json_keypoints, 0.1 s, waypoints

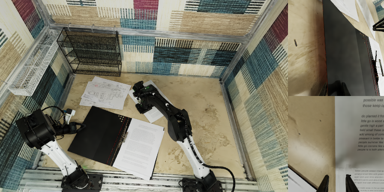R 416 12 31, 8 6 -99, 59 -81 0, 24. L 296 375 24, 45 -75 -49, -25 -63 73, 18. Camera -110 11 967, 57 0 -82, 4 -100 3
{"right": {"points": [406.5, 4.4, 150.8, 403.5, 29.3, 31.4, 429.3, -6.0, 31.4]}, "left": {"points": [242.4, 464.4, 82.5, 291.7, 362.8, 37.8, 301.2, 386.7, 10.0]}}

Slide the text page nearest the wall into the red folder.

{"right": {"points": [405.9, 4.4, 127.1, 402.3, 28.7, 7.5, 428.6, -7.0, 7.7]}, "left": {"points": [242.1, 464.4, 82.0, 292.0, 363.7, 36.5, 300.6, 384.9, 11.7]}}
